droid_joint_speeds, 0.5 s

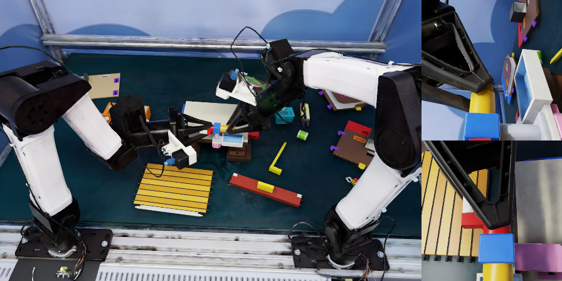R joints 25 87 63 -44 -42 -51, 246 -65 146, -5 71 -70, 99 -5 -12, 19. L joints -34 100 24 75 43 86, 245 -3 138, 21 -98 -4, -11 1 -99, 17. Camera -296 -34 686, 67 3 -74, 4 -100 0

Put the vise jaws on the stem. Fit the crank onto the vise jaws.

[0.01, 0.01, 0.02, -0.02, 0.00, -0.01, 0.67, 0.00, 0.00, 0.01, 0.00, 0.03, 0.00, 1.00]
